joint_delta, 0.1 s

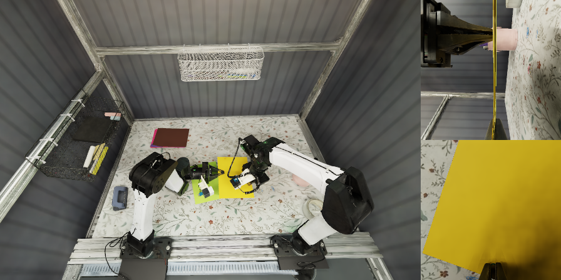R joints 30 93 70 -66 -9 -85, 230 -133 113, -9 15 -98, 89 45 -1, 7. L joints -27 125 39 84 62 89, 289 -11 99, 1 -100 -2, -4 2 -100, 0. Camera -79 23 821, 62 2 -79, -1 -100 -3

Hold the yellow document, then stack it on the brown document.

R458499484507514454496 L501491505494509507499
